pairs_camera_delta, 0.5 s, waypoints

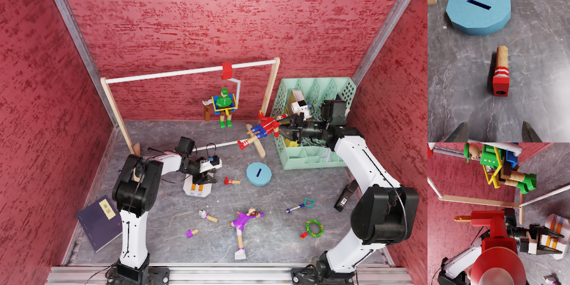R 219 -56 792, -91 -11 39, 28 51 81, 26. L 0 145 964, 77 38 51, 3 78 -62, 48. Camera 890, 2 -63 -77

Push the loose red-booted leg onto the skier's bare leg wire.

R: position x=+0 y=+2 z=+0 rotation rx=-0.1 ry=+0.0 rz=-0.4 grip=-26 | L: position x=+8 y=-3 z=-7 rotation rx=-0.1 ry=+3.3 rz=-0.7 grip=-1
